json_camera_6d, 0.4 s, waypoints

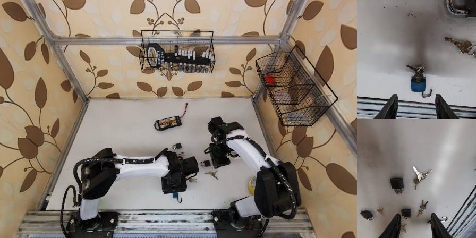R 166 197 837, -7 64 77, 14 77 -63, 38. L -18 319 829, 2 68 73, 99 -11 8, 46. Camera 892, -1 -63 -78
{"right": {"position": [0.166, 0.197, 0.837], "rotation": [0.988, -0.060, 0.139, 0.135, 0.766, -0.629], "gripper": 0.038}, "left": {"position": [-0.018, 0.319, 0.829], "rotation": [-0.136, -0.726, 0.674, 0.991, -0.111, 0.080], "gripper": 0.046}}

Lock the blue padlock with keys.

{"right": {"position": [0.166, 0.197, 0.837], "rotation": [0.988, -0.060, 0.139, 0.135, 0.765, -0.630], "gripper": 0.039}, "left": {"position": [-0.012, 0.343, 0.845], "rotation": [-0.141, -0.723, 0.676, 0.990, -0.099, 0.101], "gripper": 0.046}}
